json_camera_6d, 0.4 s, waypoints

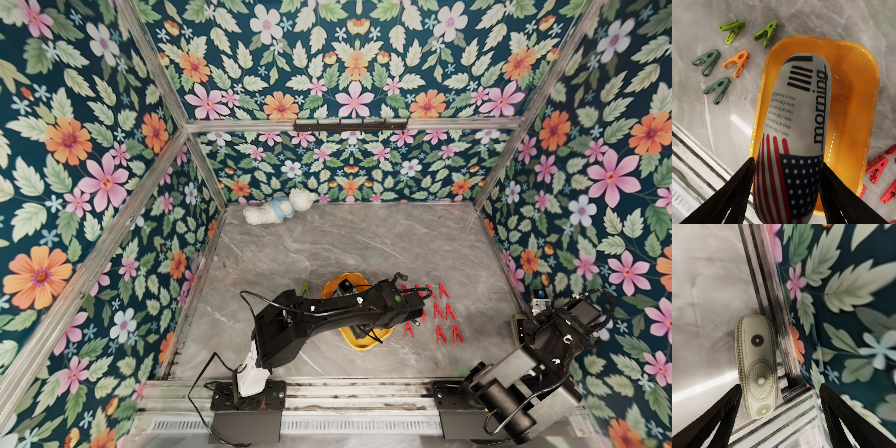R 594 318 779, 45 35 82, 89 -9 -45, 80. L 61 274 792, -30 33 90, 76 -48 43, 58. Camera 904, -1 -63 -77
{"right": {"position": [0.594, 0.318, 0.779], "rotation": [0.086, -0.934, 0.347, 0.887, -0.087, -0.453], "gripper": 0.080}, "left": {"position": [0.061, 0.274, 0.792], "rotation": [-0.574, -0.812, 0.105, 0.763, -0.485, 0.427], "gripper": 0.058}}

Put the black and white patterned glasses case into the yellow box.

{"right": {"position": [0.590, 0.335, 0.807], "rotation": [0.121, -0.904, 0.409, 0.924, -0.048, -0.379], "gripper": 0.080}, "left": {"position": [0.060, 0.297, 0.823], "rotation": [-0.527, -0.846, 0.083, 0.757, -0.423, 0.498], "gripper": 0.044}}
